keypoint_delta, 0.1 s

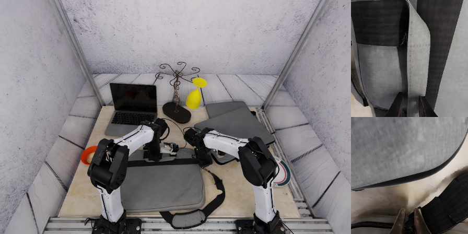R 156 841 421, 17 99 2, 21 -2 -98, 10. L -91 812 434, 5 100 -1, 11 -2 -99, 18. Camera 876, 1 75 66, 100 -1 0

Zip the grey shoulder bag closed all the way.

R502495493500500487496500506 L500500500498500513501500487
